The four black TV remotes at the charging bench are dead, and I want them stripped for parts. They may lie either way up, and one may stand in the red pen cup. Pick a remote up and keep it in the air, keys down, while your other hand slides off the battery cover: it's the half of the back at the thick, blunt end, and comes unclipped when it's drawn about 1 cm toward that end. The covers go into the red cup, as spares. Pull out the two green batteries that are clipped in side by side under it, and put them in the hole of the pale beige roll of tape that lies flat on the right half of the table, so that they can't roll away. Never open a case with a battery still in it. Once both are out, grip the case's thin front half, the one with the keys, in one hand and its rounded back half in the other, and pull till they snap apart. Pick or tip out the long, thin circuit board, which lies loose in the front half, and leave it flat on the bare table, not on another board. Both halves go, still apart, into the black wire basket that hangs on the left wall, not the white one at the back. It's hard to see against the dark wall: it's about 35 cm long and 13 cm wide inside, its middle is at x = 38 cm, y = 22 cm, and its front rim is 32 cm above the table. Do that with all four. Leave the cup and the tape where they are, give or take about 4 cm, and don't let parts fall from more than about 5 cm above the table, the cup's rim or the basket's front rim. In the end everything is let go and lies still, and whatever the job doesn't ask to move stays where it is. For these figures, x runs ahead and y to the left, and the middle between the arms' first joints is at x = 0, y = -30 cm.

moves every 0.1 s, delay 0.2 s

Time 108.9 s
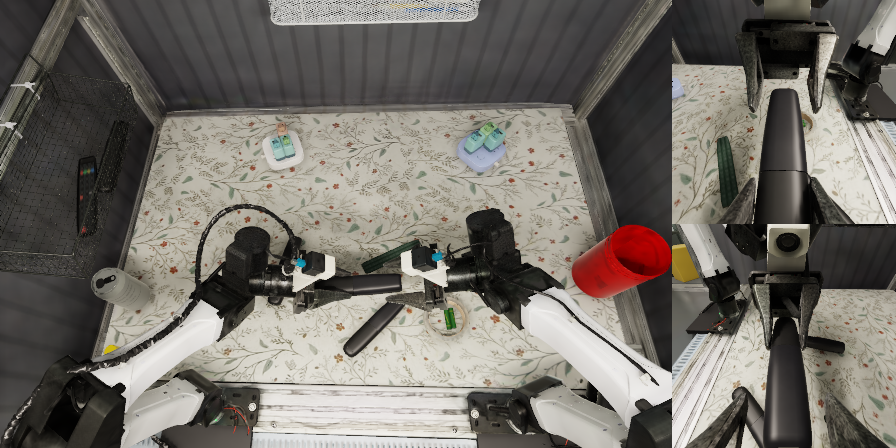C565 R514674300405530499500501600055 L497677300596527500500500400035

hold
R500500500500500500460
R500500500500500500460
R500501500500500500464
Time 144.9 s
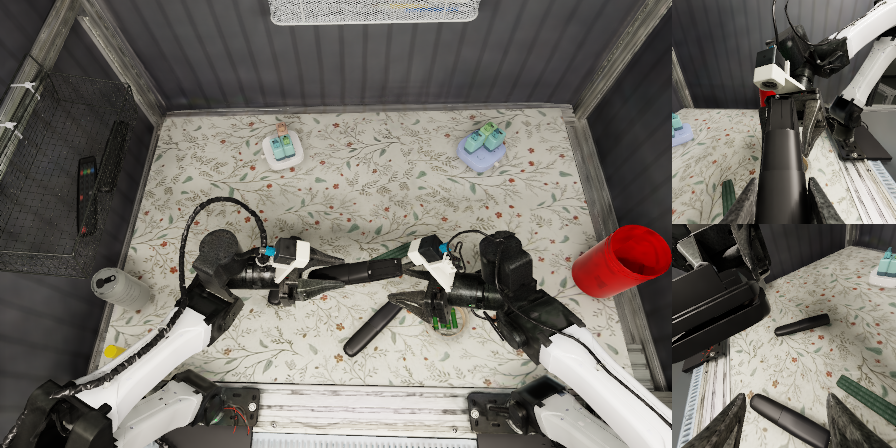C565 R516673299407532519529527592057 L495657299600504499499502400033

R486462498523482523500
R489464496522483522500
R493467495519486519500
R496470495517488516500
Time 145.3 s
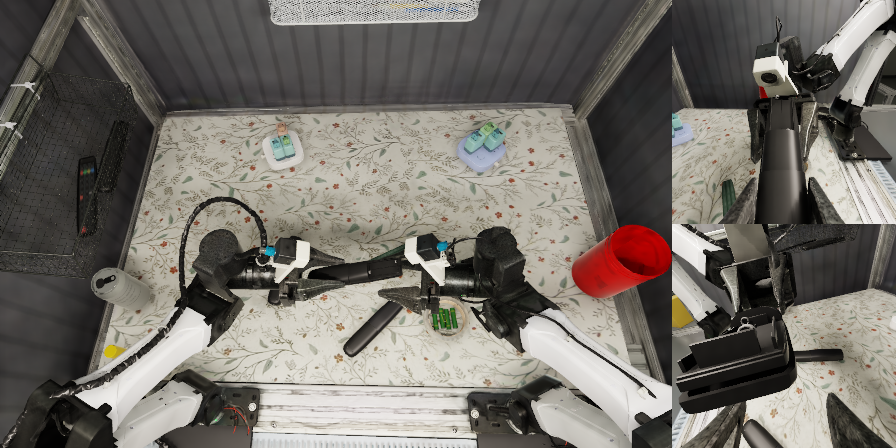C565 R511669301402515510512518598057 L495657299600504499499502400033

R499473494514491513500
R501476495512493510500
R497479495509495507500
R493481496507496505500
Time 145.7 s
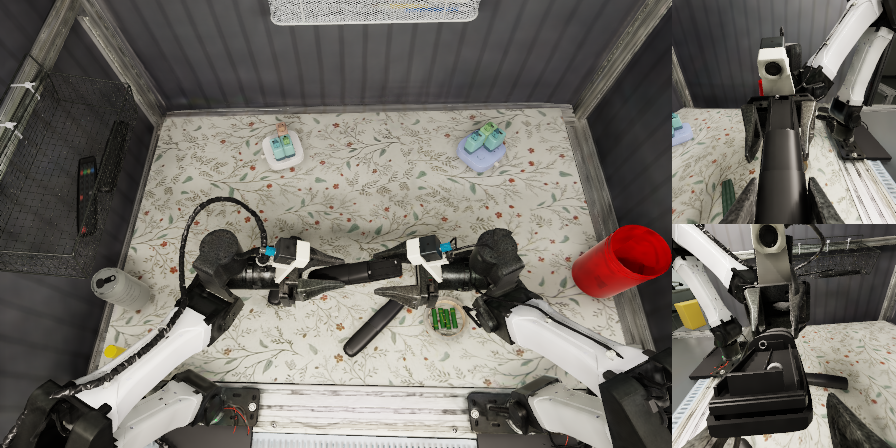C565 R508666301400503501501508600057 L495657299600504499499502400033

R492483497505497504500
R491483498504498504500
R491481501504499504500
R490480503505500504500
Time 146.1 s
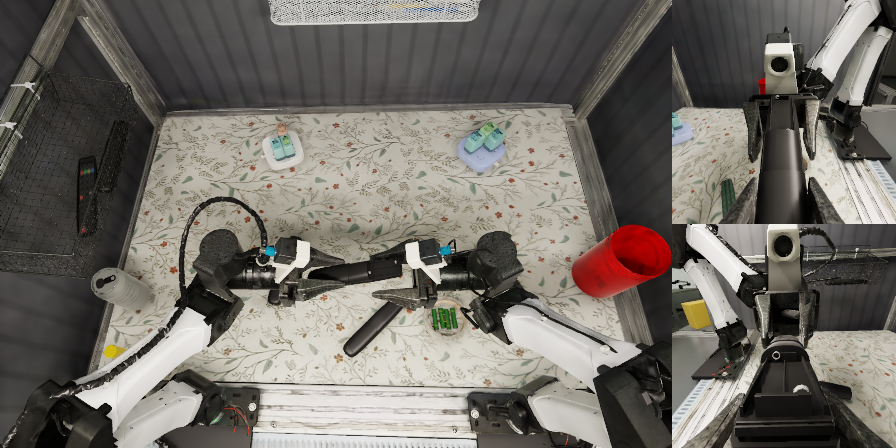C565 R507664299400501498498505600057 L495658299600505499499501400033

R492480504505500504500
R493481504504501504500
R494482504504501504500
R494482504504500504500
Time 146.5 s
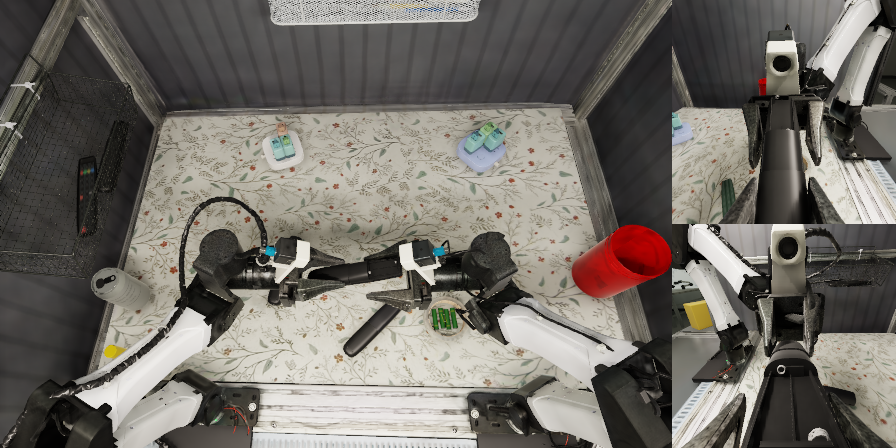C565 R505664298400500497497504600057 L495658299600505499499501400033

R494481504504500504500
R495481505504500504500
R497481504504500504500
R498482504504500503500
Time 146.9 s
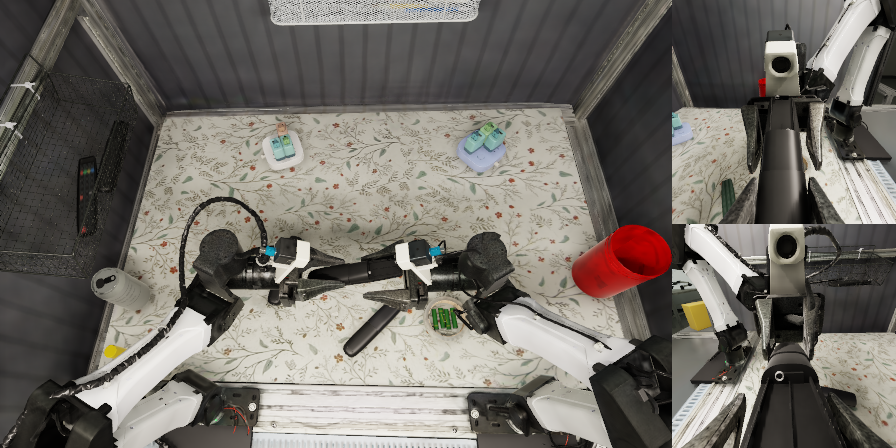C565 R503664299400500497497504600057 L495658299600505499499501400033

R498482504504500503500
R498482503504500503500
R499486502503500503500
R500491500
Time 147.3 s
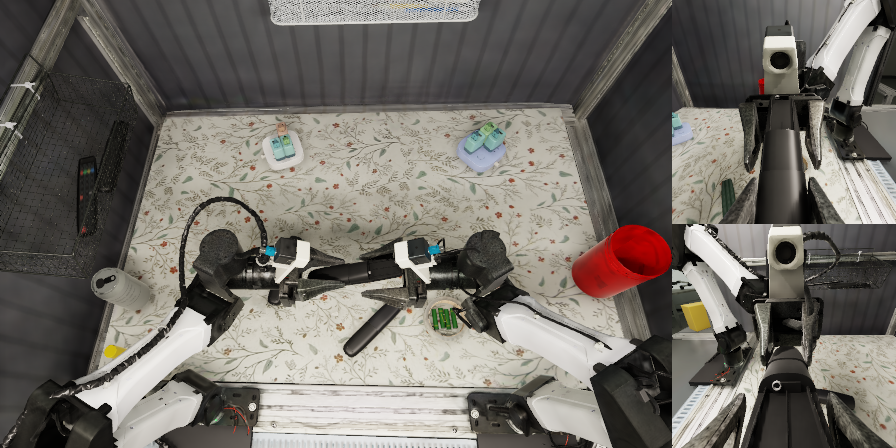C565 R502661300400499498498502600057 L495658299600505499499501400033

R500493499
R500494499
R501494499
R500496499
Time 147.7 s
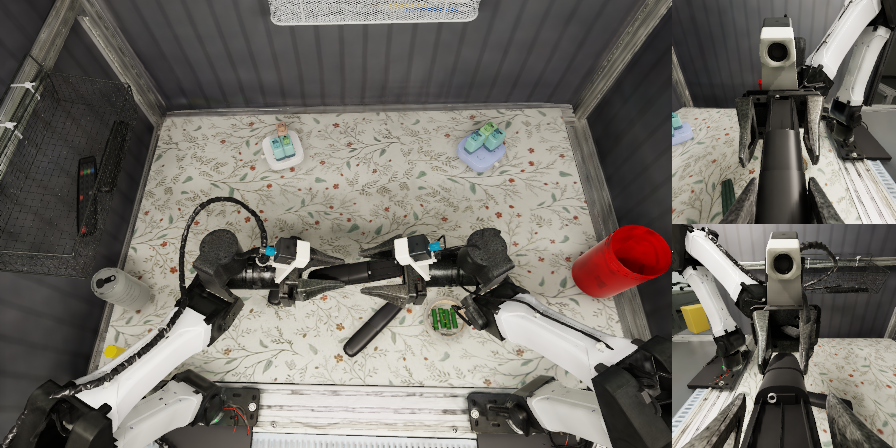C565 R502660300400499498498503600057 L495658299600505499499501400033

R500498500
hold
hold
hold
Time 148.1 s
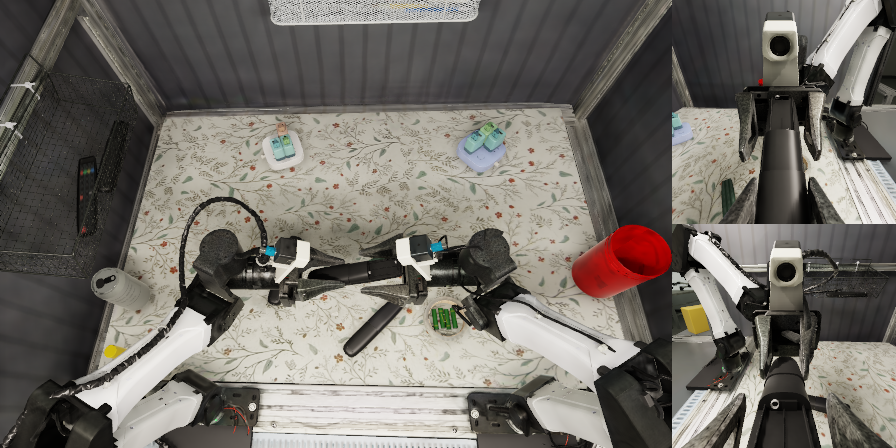C565 R502659300400497497497501600057 L495658299600505499499501400033

hold
R501503500
R501504500500501498500
R501504499
R501505500
R501504500
R501505500
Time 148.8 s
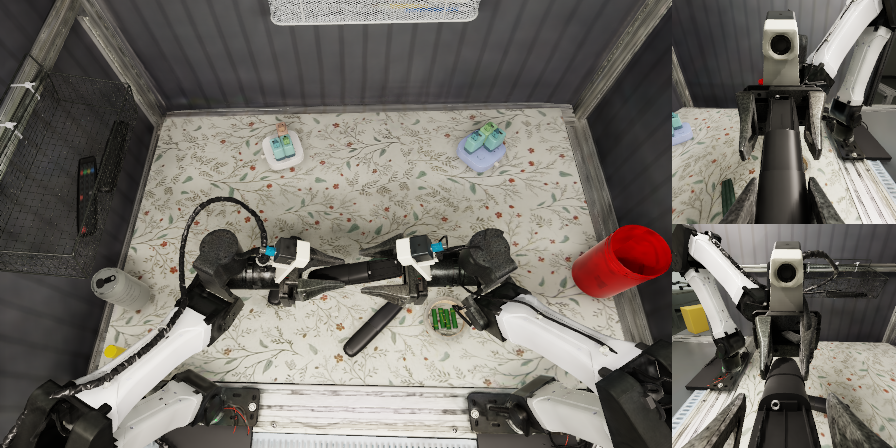C565 R503659299400498498498500600057 L495658299600505499499501400033

R501505500
R501505500
R501504500
R501504500
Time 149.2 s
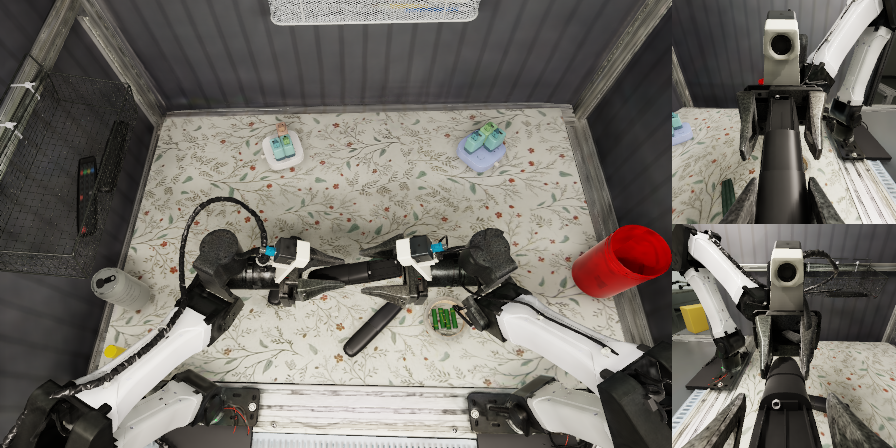C565 R503659299400498498498500600057 L495658299600505499499501400033

R501503500
R500502500
hold
hold
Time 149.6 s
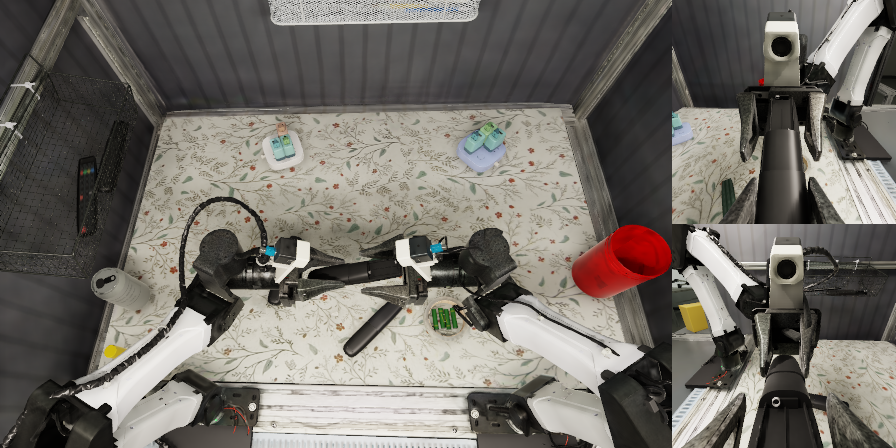C565 R503659300400499498498500600057 L495658299600505499499501400033

hold
hold
R500501499499500500460
R500501499499500500460
R501501500499500500461
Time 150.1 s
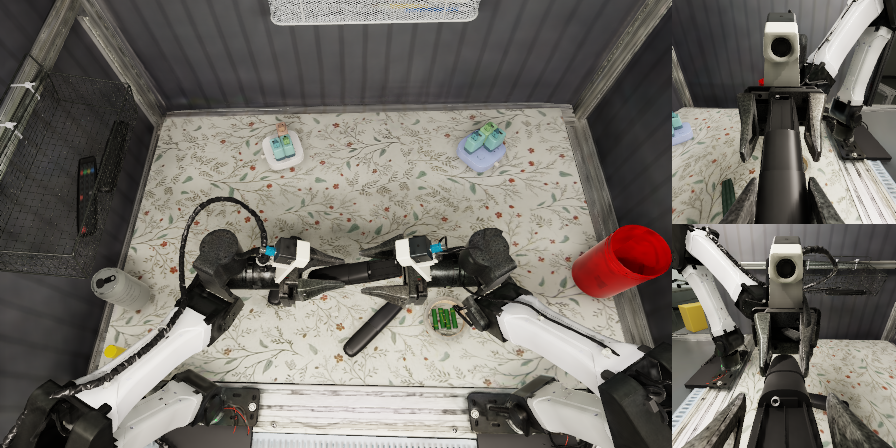C565 R503659300400499498498501600039 L495658299600505499499501400033

R501501500500500500465
R501501500500500500465
R500501500500500500465
hold
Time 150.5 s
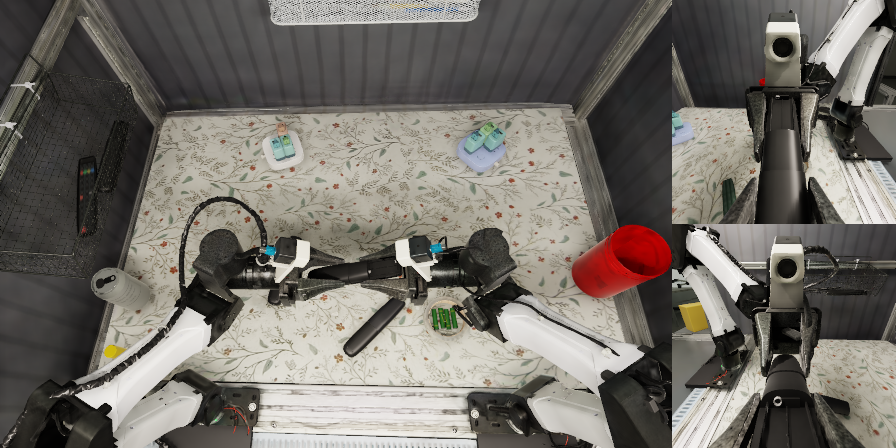C565 R503659299400499498498501600035 L495658300600505499499501400033

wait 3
R501503500 L500498499
R501504500 L499496499
R501506499 L499494499
R501508500 L499493500
R501509500 L498491500
R501511500 L497490500
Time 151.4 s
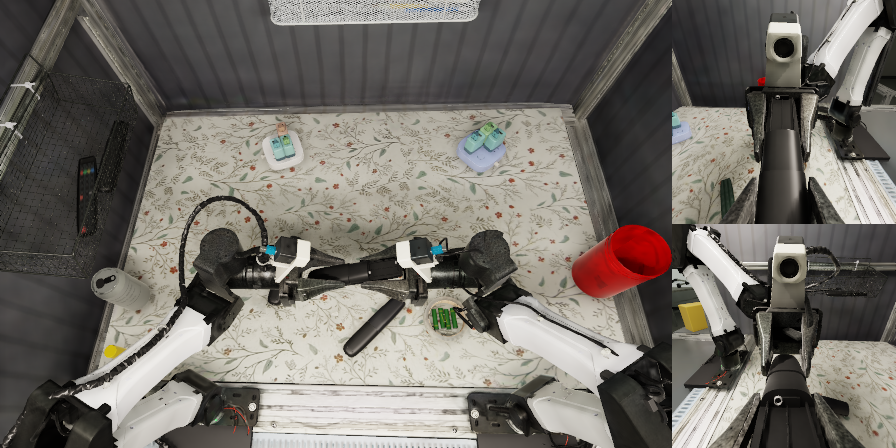C565 R503660299400498498498499600035 L495657299600505498498500400033

R501511501 L497489500
R501510501497499498490 L497489500503498499490
R501510501497499498490 L497490501503498498490
R501510502496499498490 L498490501504498498490
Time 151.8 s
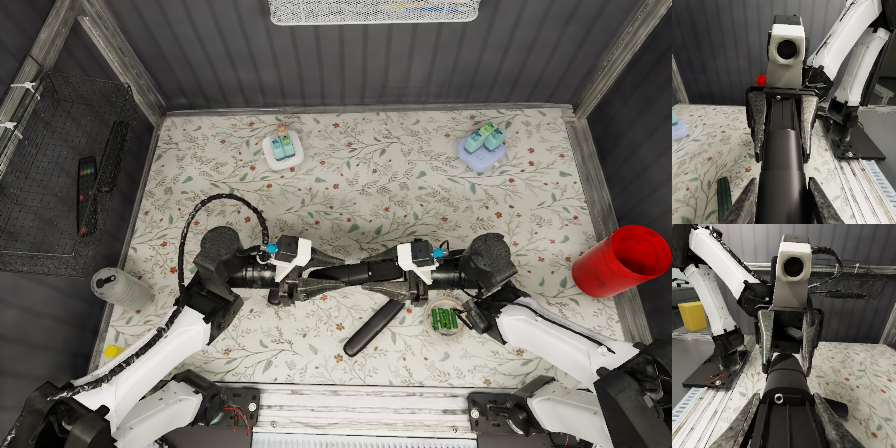C565 R503660299400497498498498600035 L495657299600506497497498400033

R500509502497499498490 L498491501503499498490
R500504501 L499494500
L499495500
L499497500
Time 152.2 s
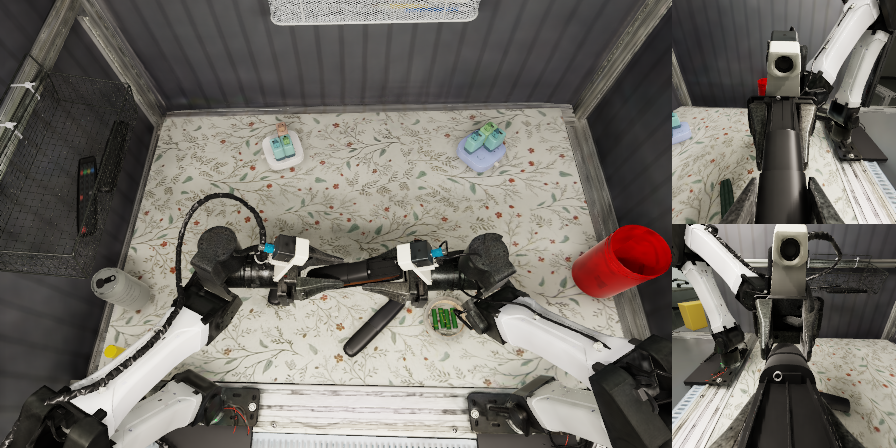C565 R503662299400499498498500600035 L495656299600505498498500400033

hold
hold
R499499501
R499498501
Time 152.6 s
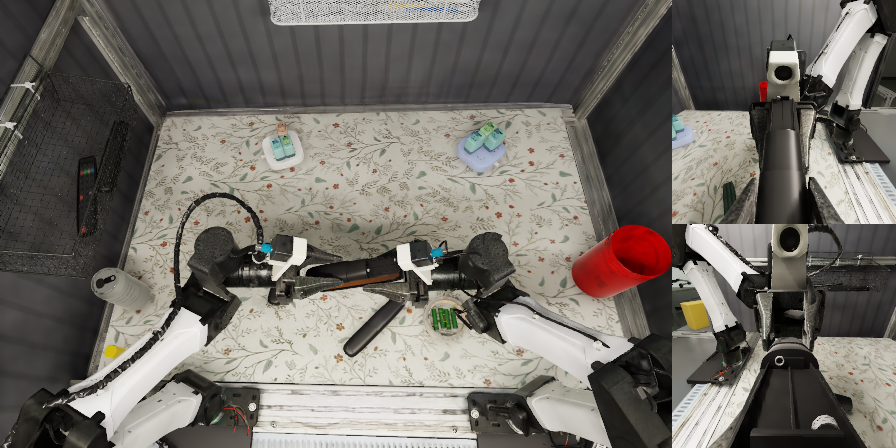C565 R503663299400499497497501600035 L495654299600504499499502400033

R499498501
R499497501
R499497501
R503497501 L493503499
R508496502 L485505499
R516495502 L473505496
R523494500 L466507491499502502490
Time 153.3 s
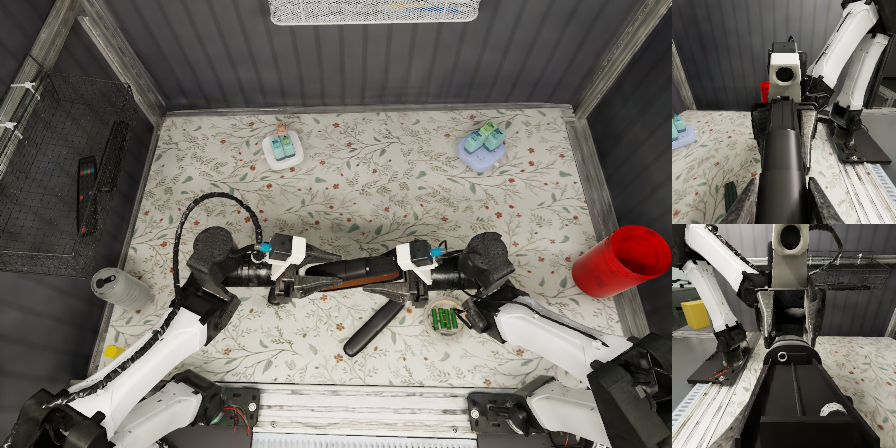C565 R504663299400499497497502600035 L494654300600504500500502400033

R521494498497500500490 L471509488497501503490
R517498496493499499490 L480511487495499504490
R515508504485499497490 L481511491492493506490
R517515515479499495490 L475511497490487507490
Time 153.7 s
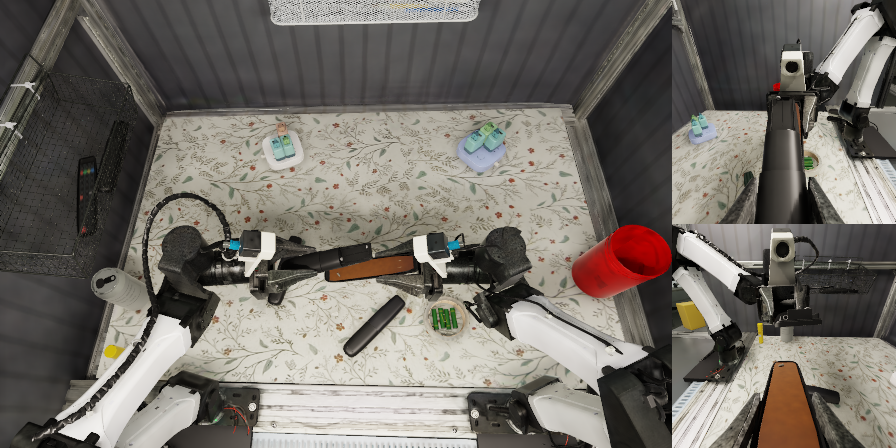C565 R510660302400498500500501600035 L483651302600503507506506400033

R517520526477500495490 L472508504490484508490
R514521533477499495490 L472505509490483508490
R511519529481499496490 L476504510490486507490
R510519528483498497490 L475504512490486507490
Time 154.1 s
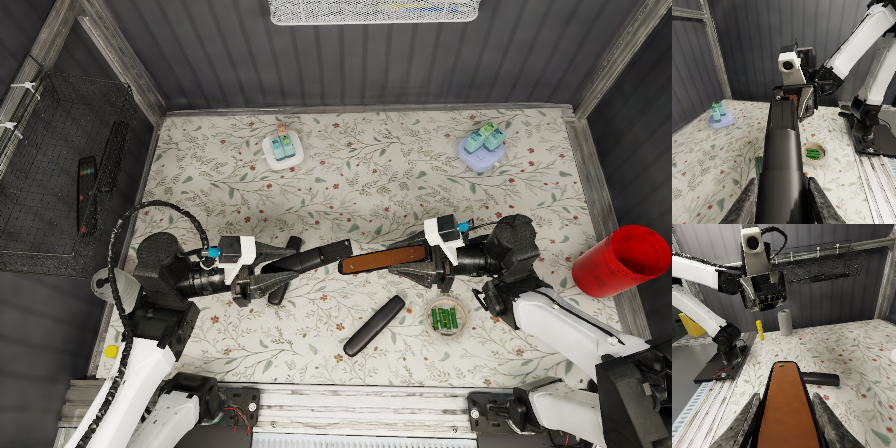C565 R515664308400502503503517599035 L475650302598508520519505402033

R509520528484498497490 L474503512490486506490
R508521528485498498490 L474500512491486506490
R508523529485498498490 L472498513491486506490
R508524528486498498490 L471496515491486506490
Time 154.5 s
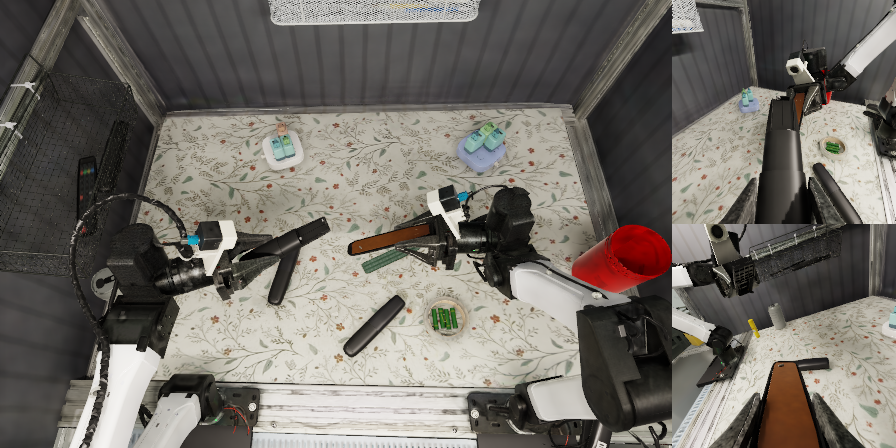C565 R519670320400505504505533594035 L467647308592514536536502407033

R507523527487498498490 L472496515492487505490
R507524526486498498490 L471496517492487505490
R507526524486498498490 L469498518491486505490
R507527523485498498490 L469495519491486505490
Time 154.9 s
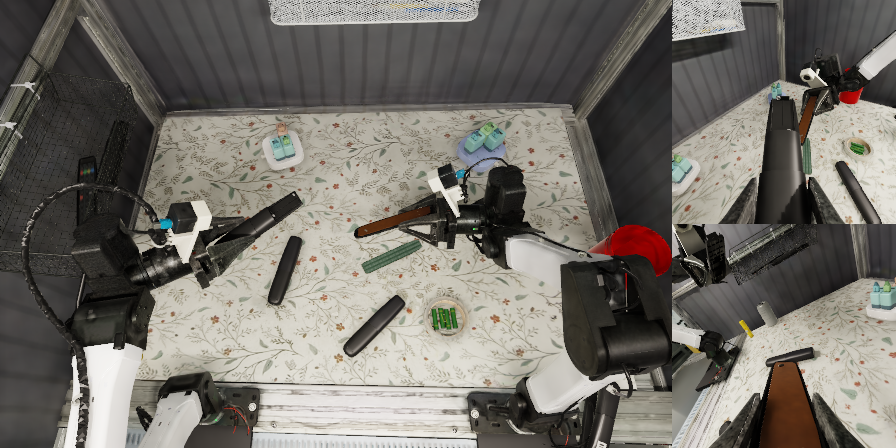C565 R522677332400508505508546589035 L457641314584520551551503414033

R506530521484498498490 L469493518492486505490
R506531519483498499490 L469494519492487505490
R505532518483498499490 L468493519493486505490
R505529512484498499490 L468492520493486505490
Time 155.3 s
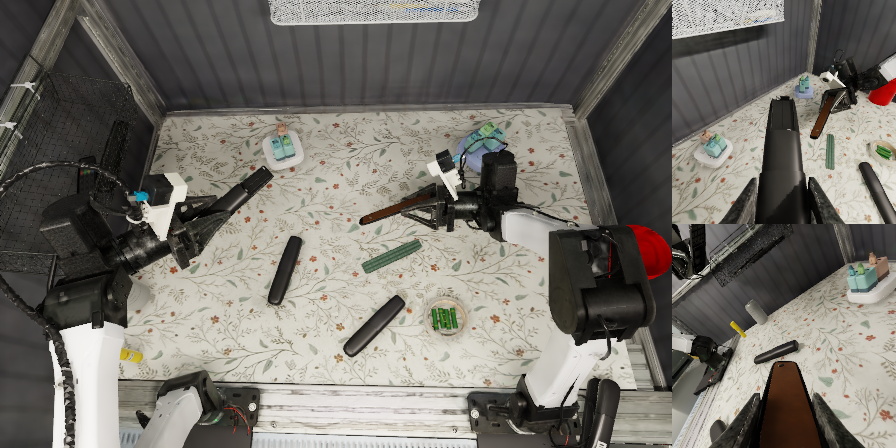C565 R524685343401511505511556582035 L447636322573526563565502424033

R504526507485498500490 L467493520493486504490
R503523504486498500490 L466493521493486504490
R502520500487498500490 L465494521493486504490
R501517498488498500490 L465494521493485504490
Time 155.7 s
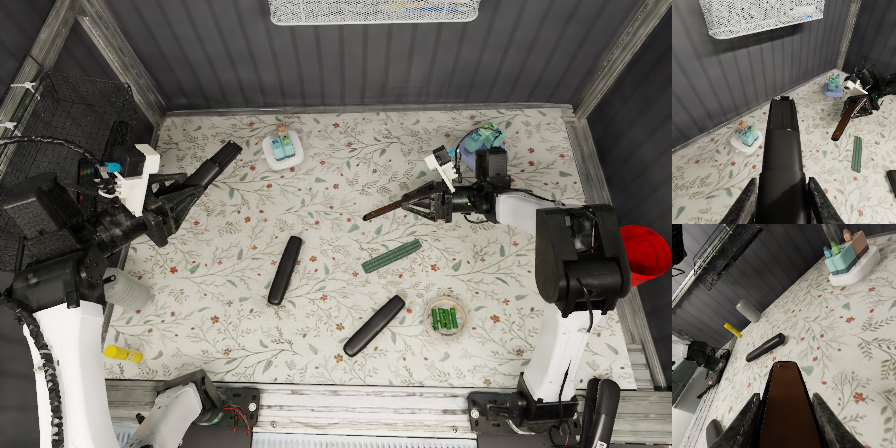C565 R526694350401514505513566574035 L436630330561532573576504435033

R501514495489499501490 L465494520493485504490
R501511495492499501490 L463494520492484504490
R501510495493499501490 L462494521492484503490
R501509495493499501490 L463496520492484503490
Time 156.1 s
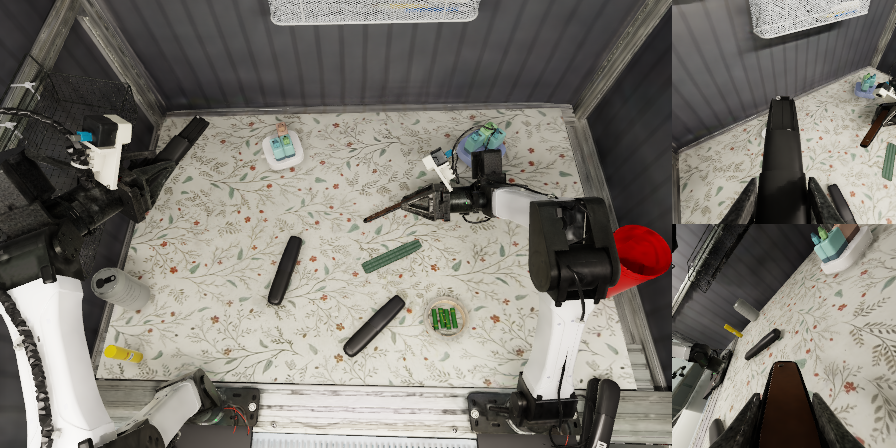C565 R526698352401516503513572568035 L425625338547536581585508447033

R501508496489500501490 L462499519492483503490
R501507496484501501490 L460499518492482503490
R501507496481501501490 L462500517493483502490
R500508496478502501490 L460501516493482503490
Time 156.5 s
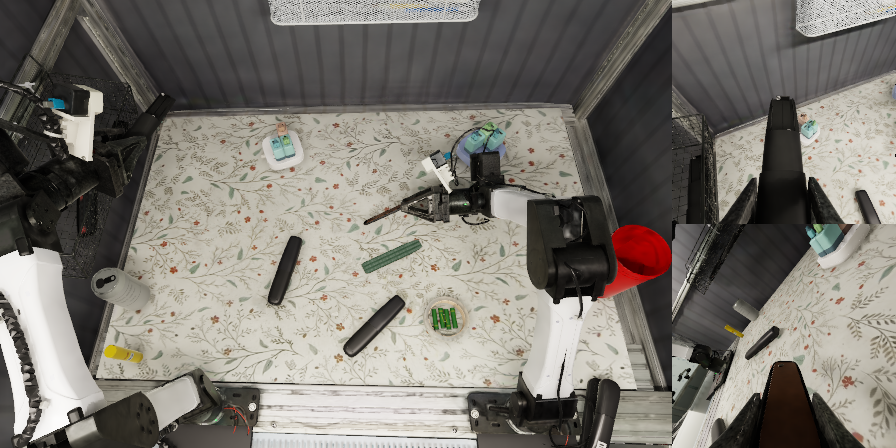C565 R526700352401516502514576564035 L414620345531541586592511461033

R500509496476502501490 L459503516493482503490
R501509495478502501490 L463504513493483502490
R501510495477502501490 L460506512494482503490
R500509496476503501490 L458508511493480503490
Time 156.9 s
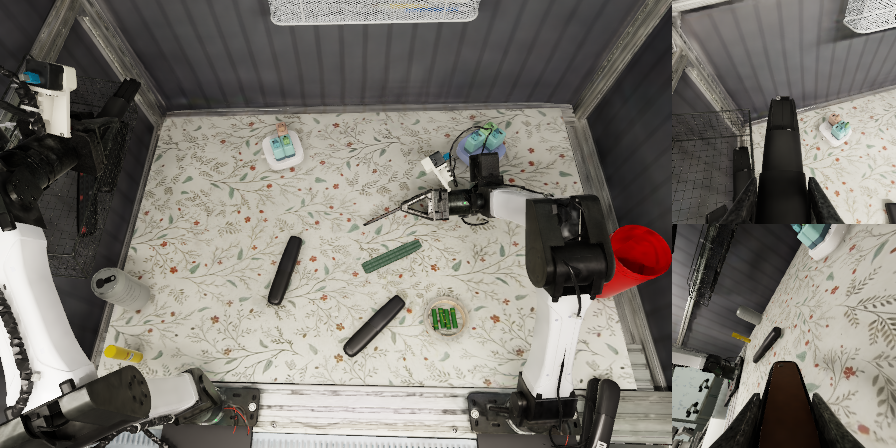C565 R526702352401516502515587547035 L401617353512545589597516479033

R500508496479502501490 L465508509494483503490
R501508496477502501490 L465510507494484503490
R501510494474503501490 L466512504495484503490
R501509495472503501490 L468511503495485503490
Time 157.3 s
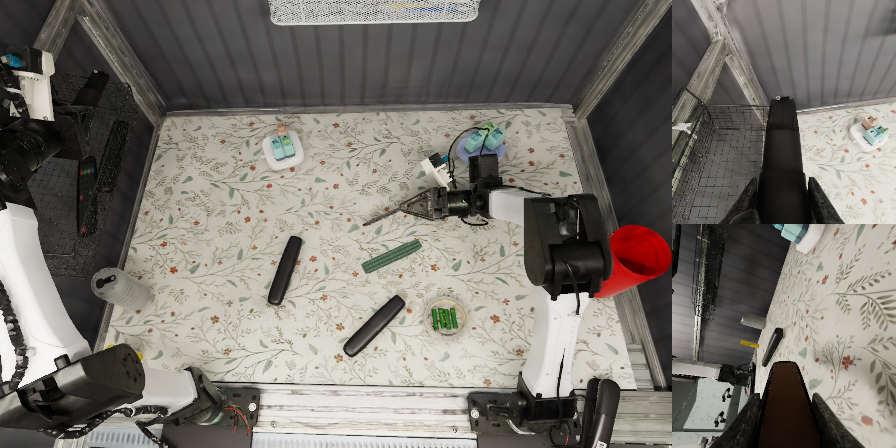C565 R526703352401516502516593532035 L391617356497548588598519493033

R500508495471503502490 L471511503496486503490
R501506494472503502490 L478508503497489502490
R501504494471503502490 L483506502498492502490
R501502493472503501490 L489511503499495501490
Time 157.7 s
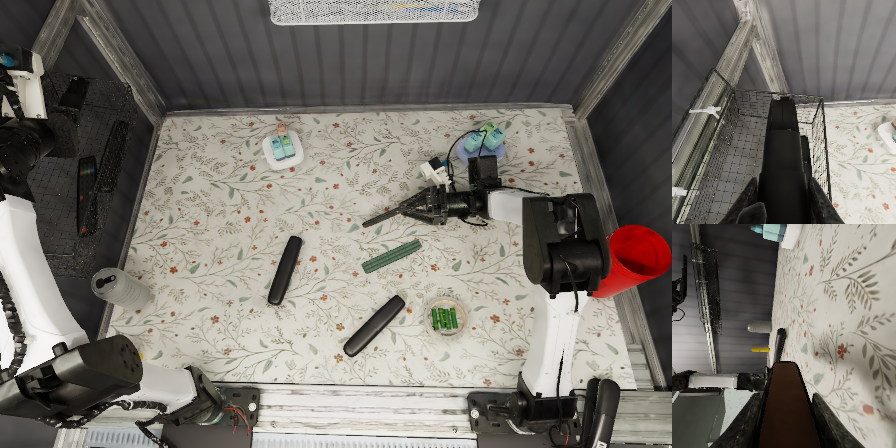C565 R526704352401516502516598510035 L383620357483551584597523505033

R501502493472502501490 L492516503500497501490
R500502493478502501490 L495517504
R500498493480501502490 L497515502
R500496494482501502490 L498505501503499501490
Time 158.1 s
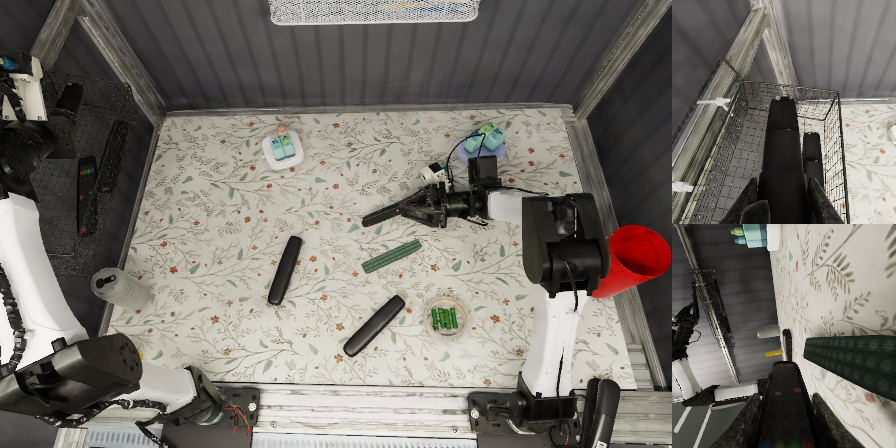C565 R526704352401516502515598487035 L380624357479553582597524509033

R501494494483501502490 L499501500504499502490
R500493494485501502490 L500501499503499502490
R500493494490500502490 L500501499503499502490
R500493494493500502490 L500502499503500502490
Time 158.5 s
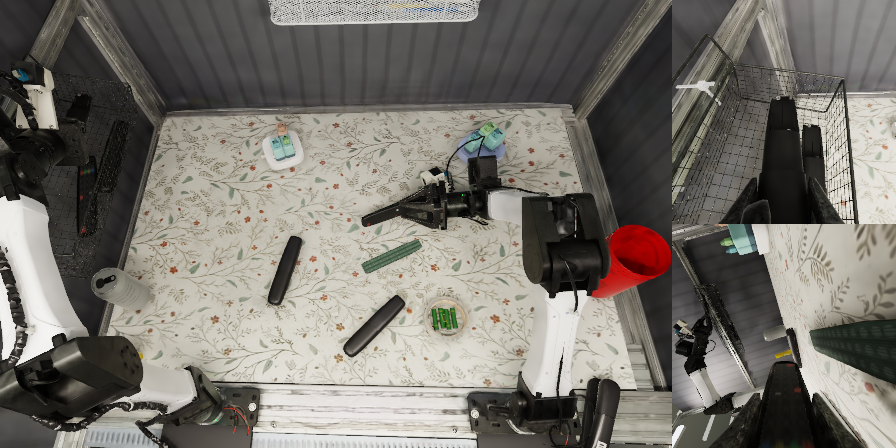C565 R526704352401516502514595471035 L380629358479554581597523510033

R500493494497499502490 L501502499
R501493494 L501502500
R500493494
R500493494 L501497500
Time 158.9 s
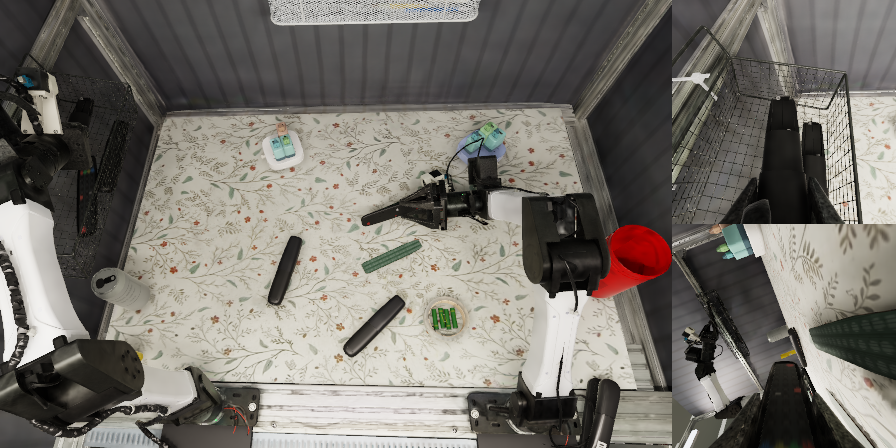C565 R526704352401516502514593465035 L380632358478554582597523510033

R500493494 L501495499
R500493495 L501496499
R500495496 L501496498
R500497498 L501498499
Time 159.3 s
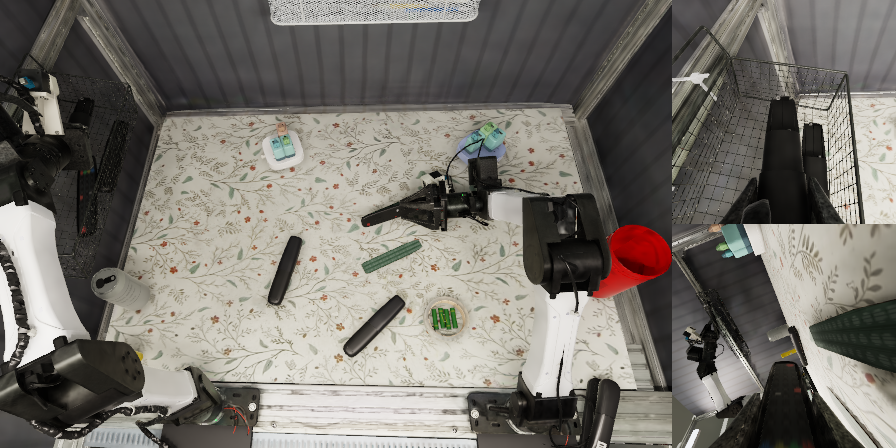C565 R526703352401515502513592464035 L380632358478553582597524510033

hold
hold
hold
hold
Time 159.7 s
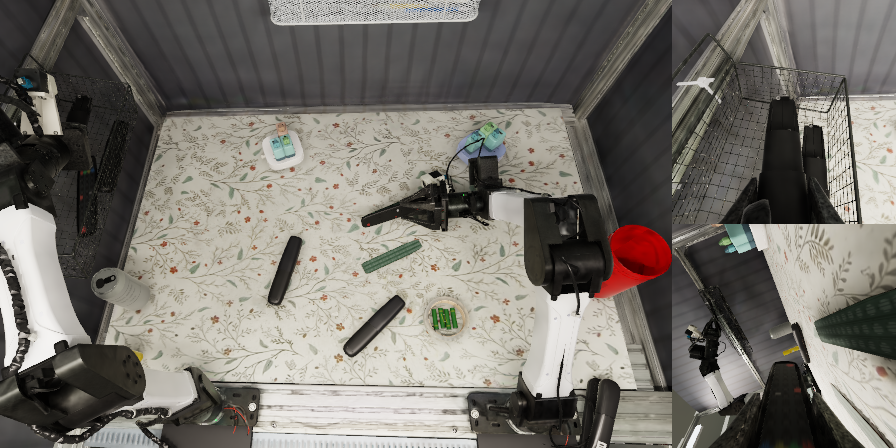C565 R526702351401514501512593464035 L380630358478551583596524511033

hold
R500499500503499499490 L500501500499500499522
R500497499507498499490 L500501500499500499522
R500491498514496499490 L501497500499500500520
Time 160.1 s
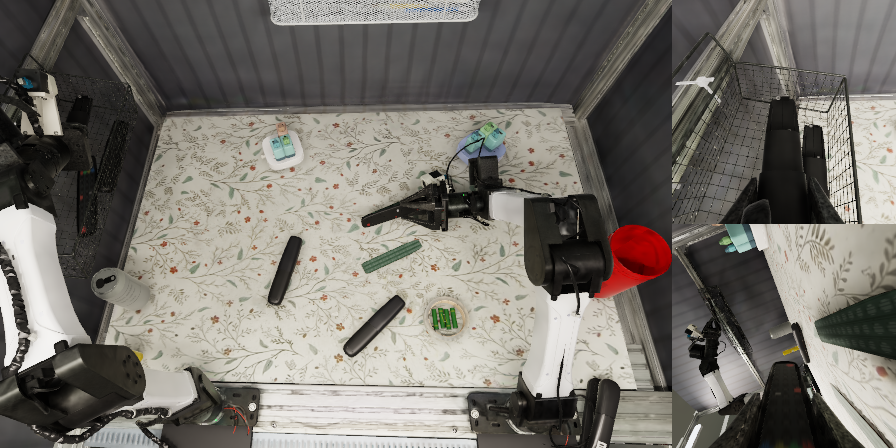C565 R526702351401514501513593465035 L380631358478551583596524511033

R499485499521494499490 L502493500
R499478497526493499490 L512486500
R498475493528492499490 L522481500
R498475487528492499490 L526483500500502497500
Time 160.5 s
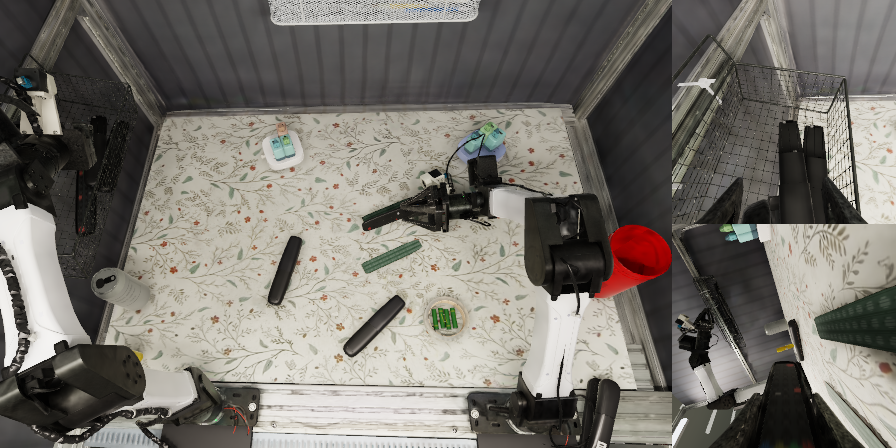C565 R526701349401515499515596476035 L380629357477551583596525511053

R497475484528492499490 L530487499501506495500
R497476482527492498490 L534489494503510492500
R497477482526493498490 L543486492506515490500
R496485485520494497490 L540487493506514490500
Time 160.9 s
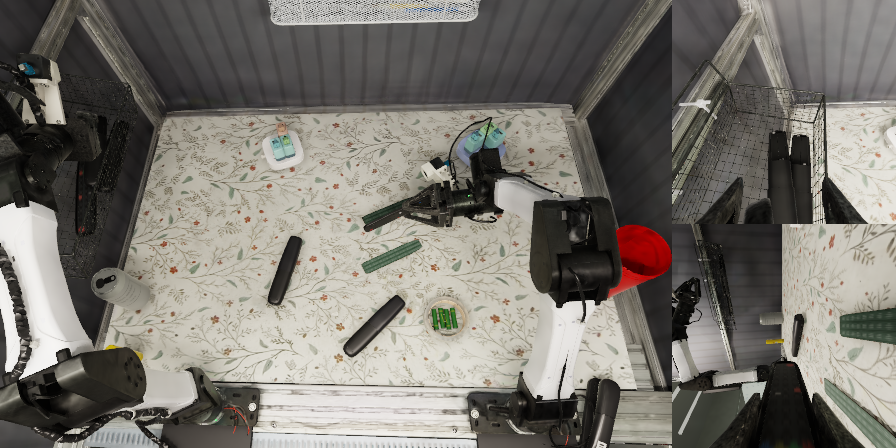C565 R527693346401516496516599503035 L386624358480549585597524509053

R495487482519494497490 L546494493506517489500
R495490479518494496490 L549500495505519489500
R496493481514494495490 L544504497504517490500
R496490481516494495490 L546502495505518490500
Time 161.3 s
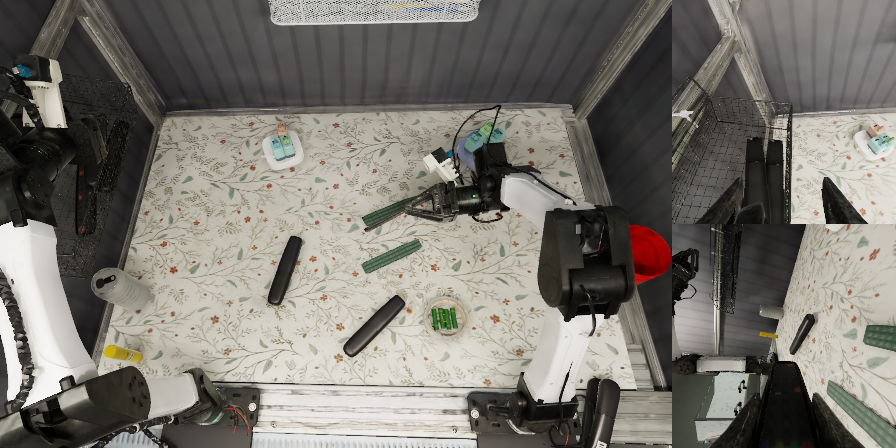C565 R526685342402517495515595528035 L396619354494544590599516499053

R496489480517494495490 L547501493507519490500
R496489481516495496490 L544502492506517490500
R496488479516494496490 L546503491506518490505
R496489479516494496490 L548504490506519490505
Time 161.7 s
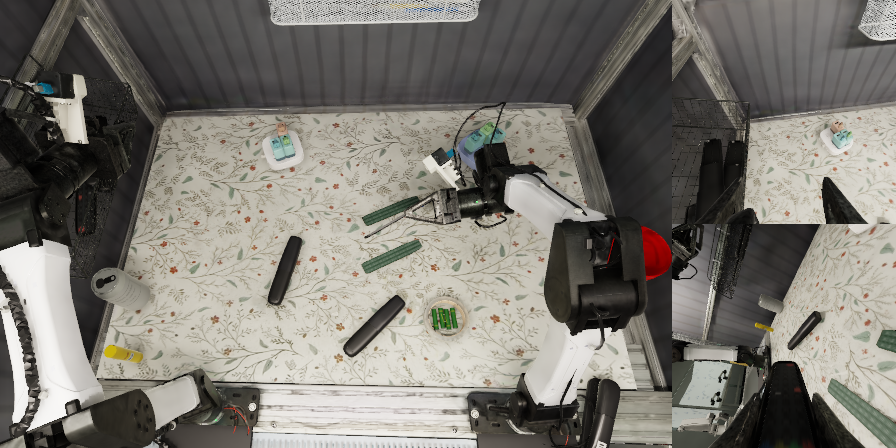C565 R526680336402519493514588545035 L407622351511541591599508485053

R497492480514495495490 L546507490505518491500
R497492478514495495490 L547509488505519491500
R497490479514495495490 L547510487505519491500
R496490480514495495490 L547512486504519490500
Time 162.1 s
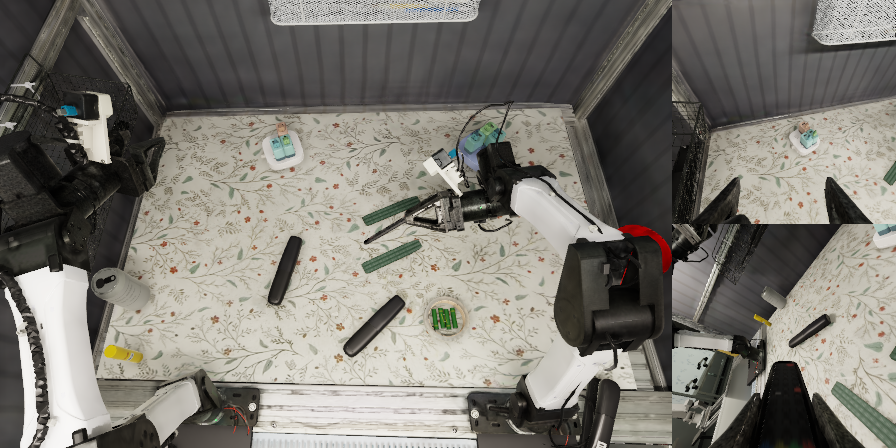C565 R525674330403522493513578561035 L419624346528535590596500470057

R496491480514494495490 L547512486504519490506
R497492480514494495490 L546512486504519491506
R497492480514495495490 L546514484504519491500
R498498485509496496490 L534508489503514493500
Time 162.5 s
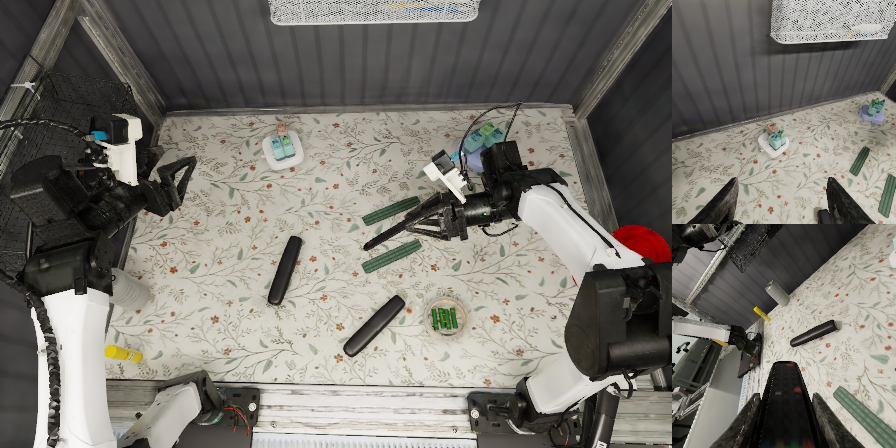C565 R524667325403524492510565575035 L432629341544529585589494456061

R498497486509496496490 L533509489502514493500
R498497486510496495490 L535510488502515493500
R497495484512496495490 L542518484501518492500
R498496486509497495490 L532513488501514494500
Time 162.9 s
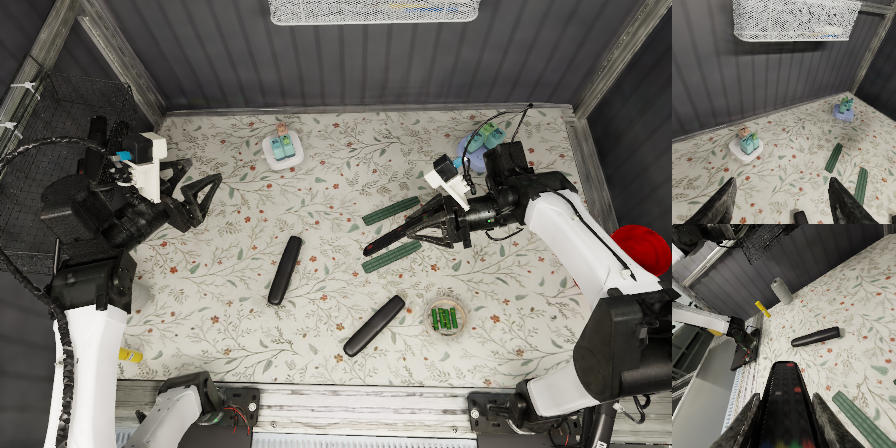C565 R524663320404526492508554584035 L442633336556523579582490444063

R498498489508497496490 L532511488501514494506
R498501491506497495490 L534512487502515493506
R498501490507497495490 L541518483501517493500
R498502492505498495490 L531514487500513494500
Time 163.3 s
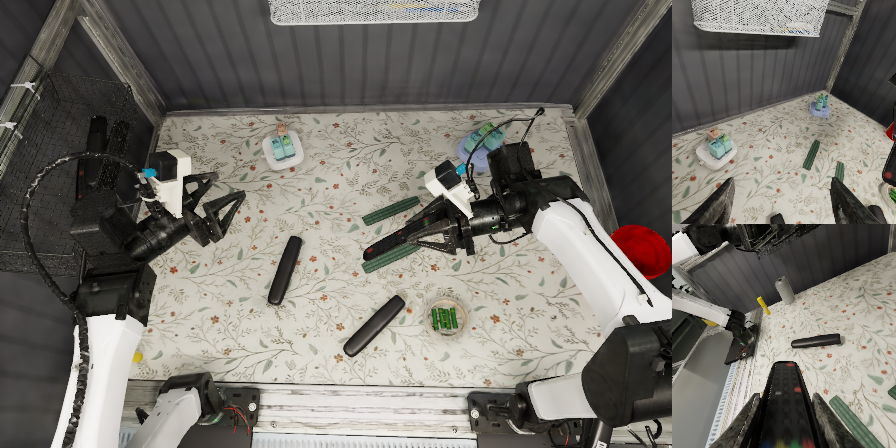C565 R523658316404528492505542591035 L451639332567519571574486434067

R499501494504498496490 L530511487501513494500
R498503495503499496490 L533511487502514494500
R498504495503498495490 L540518483501518493500
R498503495503499495490 L543520482500519493506
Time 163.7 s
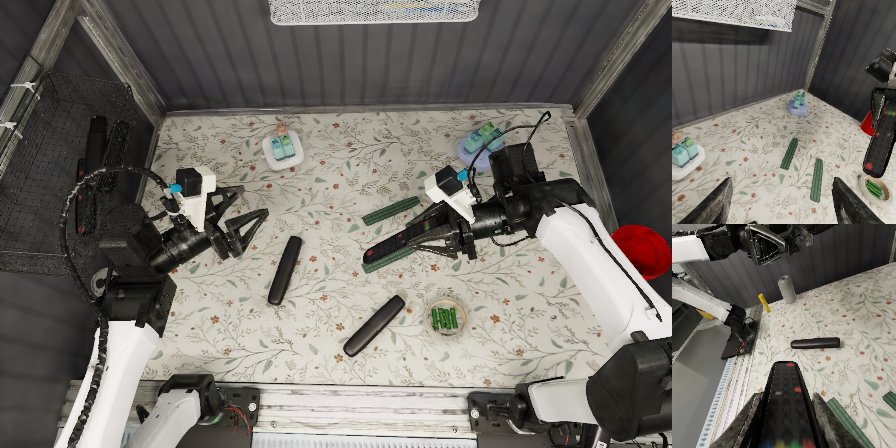C565 R523656314405530492503535594035 L460644327577515562564482425068

R498504497502499496490 L542519484500519493506
R499505499501500496490 L540519485499518494500
R499507500500500496490 L540518486500518494500
R498507500499500496490 L541517486500519494500
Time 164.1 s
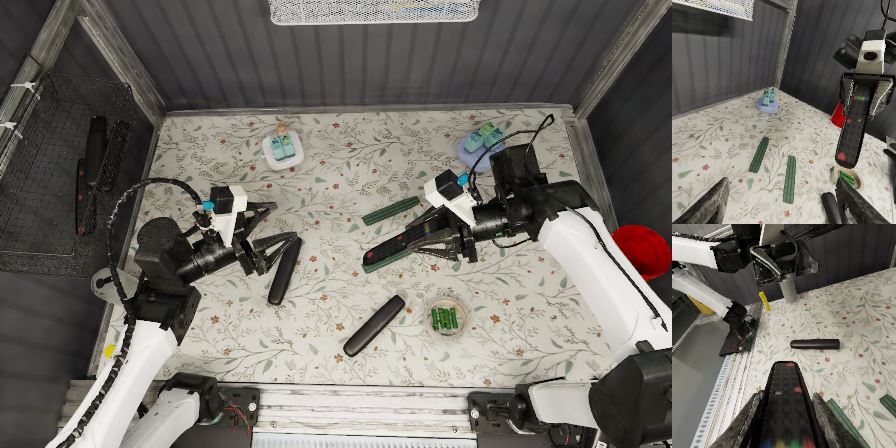C565 R523655312405531492502530595035 L473651321587510548549478415073

R498508500498500496490 L539516486500518494500
R498508501498500496490 L539515486500519494500
R499508501498500496490 L540514486500520494500
R499508501497500496490 L536512487500518495500
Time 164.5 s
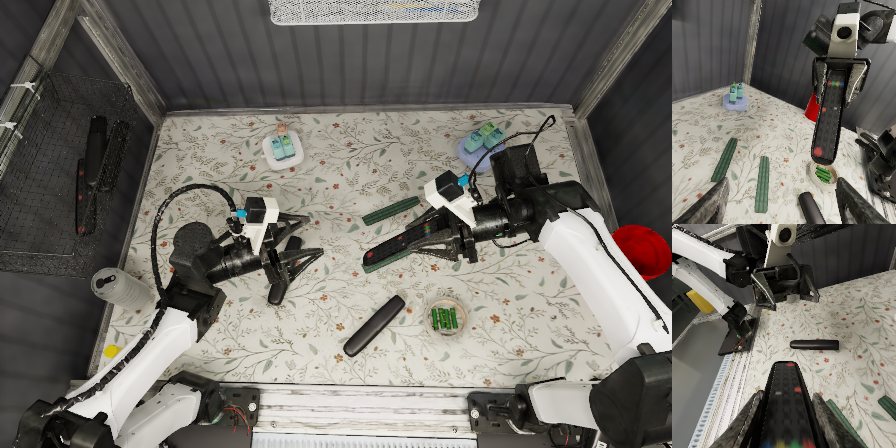C565 R523654312405531492502529596035 L484658317595506532532475409073

R499507501497500496490 L534510488500518496500
R499506502498500497490 L533506488501518496500
R499504503 L531504491501517496500
R499502504 L528501493501515496500
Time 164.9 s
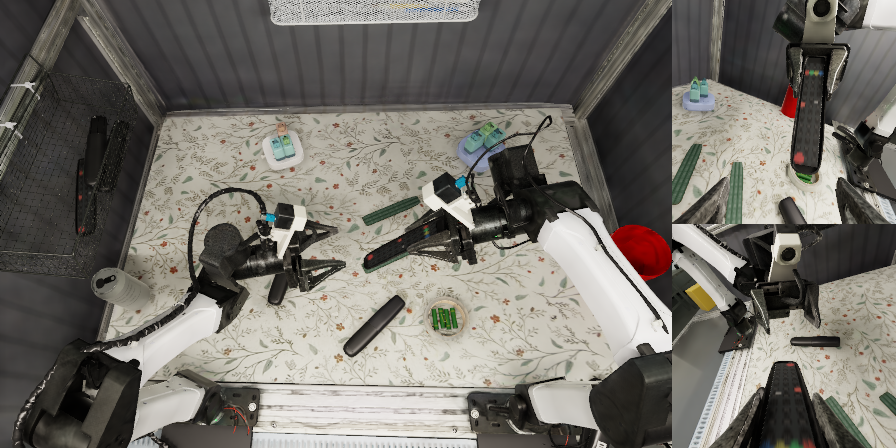C565 R523656311406533492502530596035 L495663313599503515515472405073

R499499503 L520497495501512497500
R499497502 L515497496501510498500
R500497501 L517499497500507499500
L520503497499505499500
